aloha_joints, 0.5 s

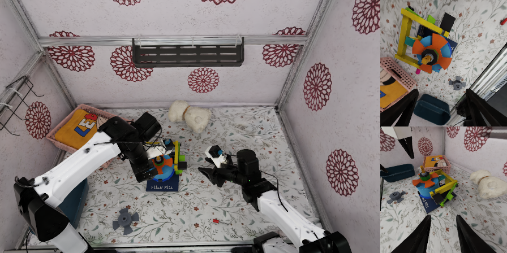R joints 17 62 29 6 -35 -16, 280 -116 185, 53 76 -37, 82 -57 1, 44. L joints -40 97 98 -82 -2 25, 257 97 225, 17 -8 -98, -90 -42 -12, 87. Camera -136 -55 900, 65 -1 -76, -2 -100 0
[-0.705, 1.687, 1.716, -1.438, -0.042, 0.440, 0.99, 0.297, 1.086, 0.505, 0.111, -0.612, -0.276, 0.51]

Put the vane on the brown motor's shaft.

[-0.745, 1.386, 1.256, -1.223, -0.062, 0.054, 1.00, 0.297, 1.086, 0.505, 0.111, -0.612, -0.276, 0.51]
